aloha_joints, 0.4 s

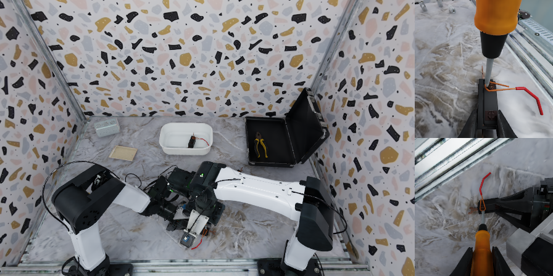R joints 65 97 82 -76 1 -86, 133 -32 146, 1 -2 -100, 50 86 -1, 20. L joints -39 106 34 10 58 56, 150 1 28, -32 -83 -46, -94 35 2, 23. Camera -145 -12 855, 66 -4 -75, -3 -100 3
[-0.674, 1.850, 0.598, 0.174, 1.009, 0.979, 0.25, 1.126, 1.690, 1.434, -1.319, 0.016, -1.493, 0.22]

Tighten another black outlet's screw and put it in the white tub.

[-0.674, 1.850, 0.597, 0.175, 1.009, 0.979, 0.00, 1.126, 1.682, 1.426, -1.312, 0.005, -1.492, 0.00]
